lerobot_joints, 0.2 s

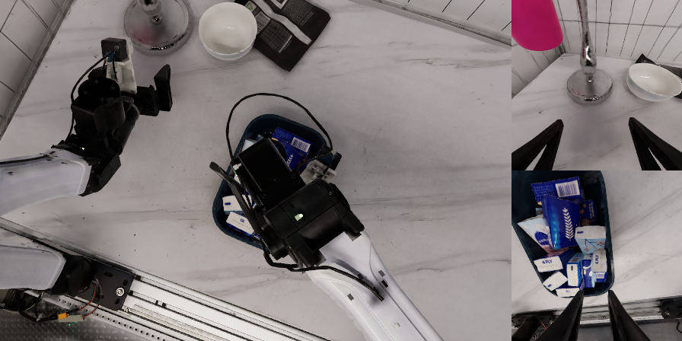R joints 53 103 88 -70 4 67, 219 -27 132, 12 3 -99, -23 -97 -5, 32. L joints -2 92 25 43 -13 -7, 400 321 83, 90 17 -40, 20 -98 3, 90. Camera 145 0 751, 20 7 -98, 34 -94 0
{"right_j1.pos": 53.4, "right_j2.pos": 103.4, "right_j3.pos": 88.2, "right_j4.pos": -69.9, "right_j5.pos": 4.1, "right_j6.pos": 67.2, "right_grip.pos": 35, "left_j1.pos": -2.4, "left_j2.pos": 92.5, "left_j3.pos": 25.0, "left_j4.pos": 43.3, "left_j5.pos": -12.7, "left_j6.pos": -7.2, "left_grip.pos": 100}

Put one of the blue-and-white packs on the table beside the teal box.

{"right_j1.pos": 53.6, "right_j2.pos": 105.3, "right_j3.pos": 88.4, "right_j4.pos": -70.1, "right_j5.pos": 4.5, "right_j6.pos": 66.8, "right_grip.pos": 36, "left_j1.pos": -2.4, "left_j2.pos": 92.5, "left_j3.pos": 25.0, "left_j4.pos": 43.3, "left_j5.pos": -12.7, "left_j6.pos": -7.2, "left_grip.pos": 100}
